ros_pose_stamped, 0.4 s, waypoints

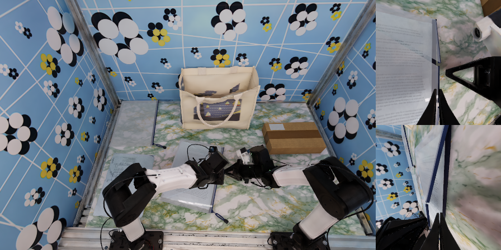R 274 -59 40, 24 79 -56, -15 -54 -83, 0. L 249 -12 63, 39 -35 -85, -24 -93 28, 5. Camera -120 77 893, 61 4 -79, 1 -100 -4
right_pose: {position: {x: 0.2736, y: -0.0588, z: 0.0404}, orientation: {x: -0.875, y: 0.122, z: -0.073, w: 0.464}}
right_gripper: {position: 0.0000}
left_pose: {position: {x: 0.2487, y: -0.0121, z: 0.0630}, orientation: {x: 0.957, y: -0.087, z: 0.220, w: 0.165}}
left_gripper: {position: 0.0046}

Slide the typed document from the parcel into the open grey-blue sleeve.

right_pose: {position: {x: 0.2610, y: -0.0700, z: 0.0406}, orientation: {x: -0.877, y: 0.115, z: -0.058, w: 0.463}}
left_gripper: {position: 0.0000}
